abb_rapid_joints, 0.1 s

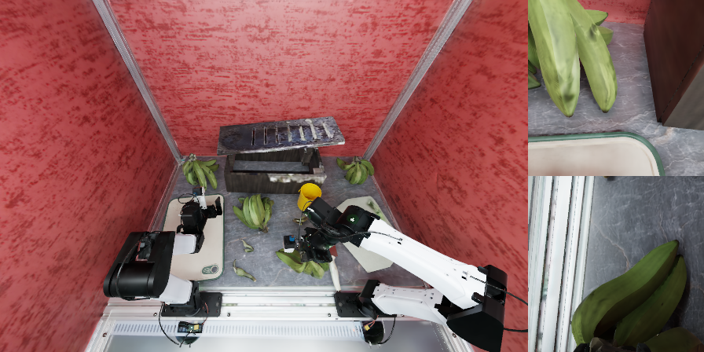R joints 47 74 64 -67 -23 -45, 125 -77 168, -14 40 -91, 99 11 -10, 23. L joints 1 89 19 50 1 -5, 384 307 92, 93 -1 -36, 2 -100 7, 90. Camera -51 59 797, 63 -1 -77, 0 -100 1
T_ROB_R: MoveAbsJ [47.2,74.2,64.1,-66.9,-22.5,-45.2], vmax, fine, tool0;
T_ROB_R: g_MoveTo 22.8;
T_ROB_L: MoveAbsJ [1.4,89.5,19.4,49.6,1.5,-4.6], vmax, fine, tool0;
T_ROB_L: g_MoveTo 90.4;

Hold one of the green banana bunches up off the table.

T_ROB_R: MoveAbsJ [47.1,72.7,67.2,-65.7,-24.0,-45.4], vmax, fine, tool0;
T_ROB_R: g_MoveTo 12.2;
